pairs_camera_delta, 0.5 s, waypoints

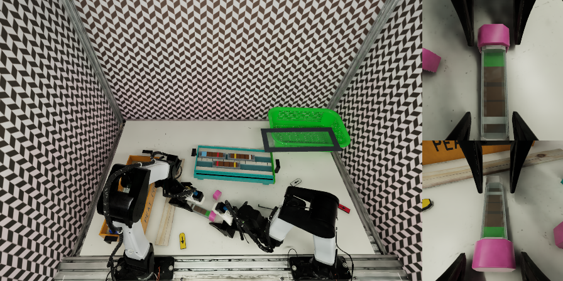R 17 312 863, -81 0 58, 41 -70 58, 54. L -75 266 880, 56 69 46, -42 71 -56, 41. Camera 883, 1 -63 -77

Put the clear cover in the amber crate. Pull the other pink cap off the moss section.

R: position x=-4 y=-4 z=-1 rotation rx=+0.4 ry=-0.5 rz=+0.5 grip=+1 | L: position x=+0 y=+5 z=-2 rotation rx=-1.3 ry=+0.2 rz=-0.2 grip=+1
